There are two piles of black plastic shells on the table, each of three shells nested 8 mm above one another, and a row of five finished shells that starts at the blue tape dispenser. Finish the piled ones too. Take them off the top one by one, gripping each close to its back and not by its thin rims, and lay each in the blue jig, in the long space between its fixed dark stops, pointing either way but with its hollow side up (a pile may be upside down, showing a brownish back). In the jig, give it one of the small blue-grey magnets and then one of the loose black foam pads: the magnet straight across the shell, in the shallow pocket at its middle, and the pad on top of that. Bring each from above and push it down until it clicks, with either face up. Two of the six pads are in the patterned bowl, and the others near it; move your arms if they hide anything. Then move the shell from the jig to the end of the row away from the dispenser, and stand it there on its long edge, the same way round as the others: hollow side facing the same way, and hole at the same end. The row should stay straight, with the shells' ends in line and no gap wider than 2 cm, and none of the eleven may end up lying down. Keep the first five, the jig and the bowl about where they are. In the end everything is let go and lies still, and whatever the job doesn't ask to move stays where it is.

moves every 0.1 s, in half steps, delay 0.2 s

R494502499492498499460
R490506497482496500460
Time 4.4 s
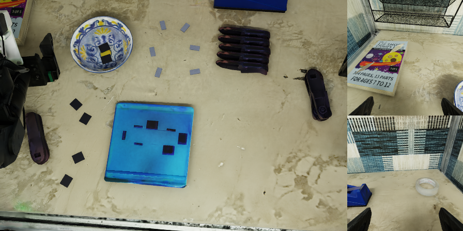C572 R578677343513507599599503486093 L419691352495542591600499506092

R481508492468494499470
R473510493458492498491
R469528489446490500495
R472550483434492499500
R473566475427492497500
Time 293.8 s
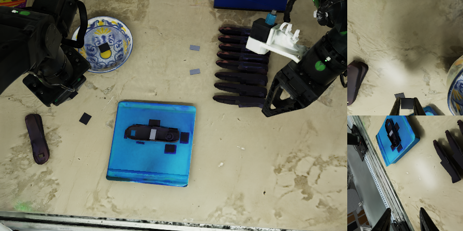C572 R528679311444576467552563558039 L441700327499600502571499570015

L566480457499548494490
L564476459501548494490
L564474461501550494490
L564470461503550494490
L564468461503550494490
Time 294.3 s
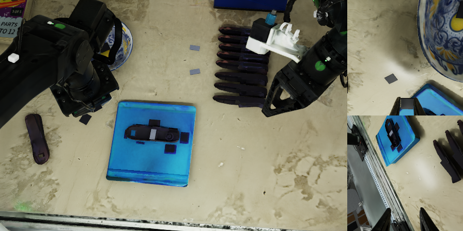C572 R528679311444576467552563558039 L454700321501600499589500546015

L565466463503550492490
L567464467505550491490
L569462469505550491490
L570460475507548489490
L553464483505536491490
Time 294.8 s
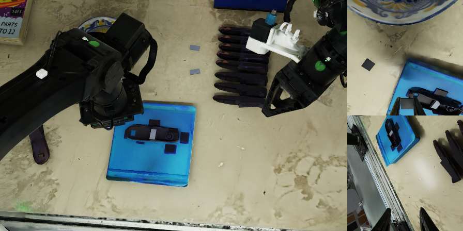C572 R528679311444576467552563558039 L465699313501600498599499517015

L545468483503532492490
L539472484503528494490
L541474484503528494490
L539476484501524494490
L531480489501518494490
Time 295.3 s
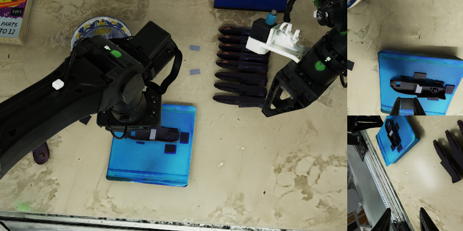C572 R528679311444576467552563558039 L474697310504600499600496495015

L521488494502512496490
L516498494500508496490
L516504496500506496490
L516508496502504496490
L514506495
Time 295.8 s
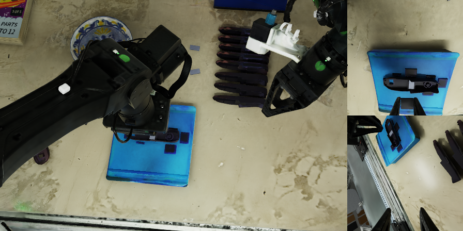C572 R528679311444576467552563558039 L476696309504600499599496487015

L511504493
L511500493
L512496495
L511496493
L511496493
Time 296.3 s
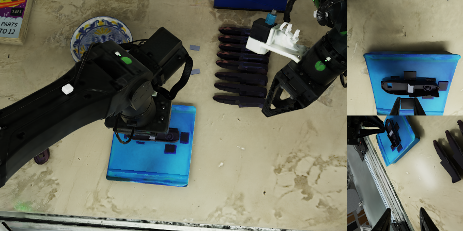C572 R528679311444576467552563558039 L477698309505600500599495487015

L509496493
L506496495
L502496500
hold
hold
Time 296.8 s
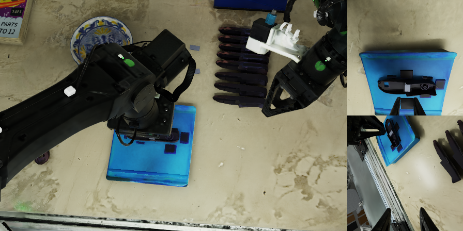C572 R528679311444576467552563558039 L478698308506600500599494485015

L502504502
L502508502
L502510502
L500512502
L502514502
L500512502
L500510500
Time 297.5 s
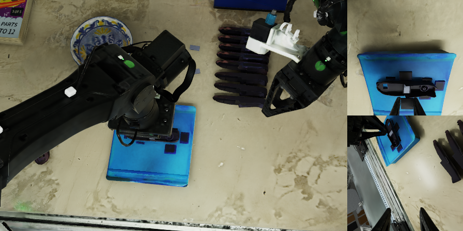C572 R528679311444576467552563558039 L478698309507600500599494485015

L500510500
L498508500
L498510498
L498510498
L498508498
L498504500
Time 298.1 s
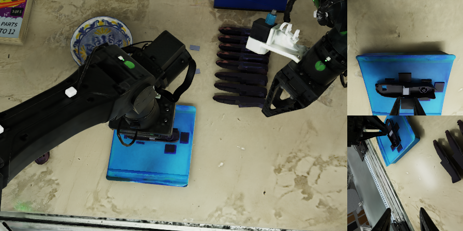C572 R528679311444576467552563558039 L479699309507600501599493485015

L500502500
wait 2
L500504500
L500510500
L500516500
L500518500
L502518500
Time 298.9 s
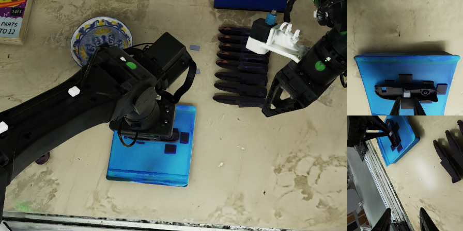C572 R528679311444576467552563558039 L479700309506600500599494485015

L504518502
L504512502
L502512500498498500490
L500516498498500502490
L500522498496500504490
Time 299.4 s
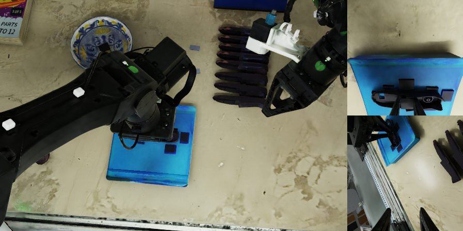C572 R528679311444576467552563558039 L478703308506600500599494485015

L500520496
L500516496
L500516496
L500516496
L500516496
L500516496
L500516496
L500516496
L500516496
L502506500498498500490
L502494502502498498490
L502494502502498498514
L502496502502498500512
L502496502502498500510
